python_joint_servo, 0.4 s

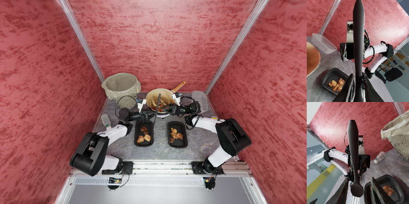R joints 23 99 50 73 -68 60, 300 -6 294, -5 99 13, 79 12 -61, 41. L joints -17 84 34 66 65 -53, 273 55 285, 11 -99 11, -78 -2 62, 18. Camera -55 70 798, 63 -1 -77, 0 -100 1
right.servo_j([0.405, 1.736, 0.873, 1.275, -1.193, 1.050])
right.gripper.move(0.041)
left.servo_j([-0.304, 1.467, 0.600, 1.144, 1.129, -0.931])
left.gripper.move(0.018)

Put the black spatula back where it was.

right.servo_j([0.512, 1.607, 0.868, 0.915, -1.046, 0.835])
left.gripper.move(0.000)
